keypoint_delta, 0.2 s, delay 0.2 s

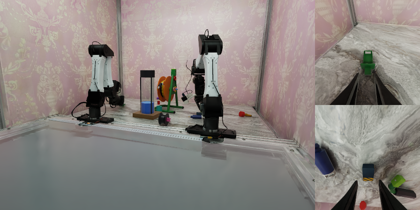R 268 232 1093, 12 99 -1, 6 0 100, 45. L -277 242 1331, 7 43 90, 100 1 -8, 33. Camera 273, 0 19 98, 100 0 0

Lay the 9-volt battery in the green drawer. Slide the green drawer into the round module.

R500501501499501505497501496 L501501500505499499496500499
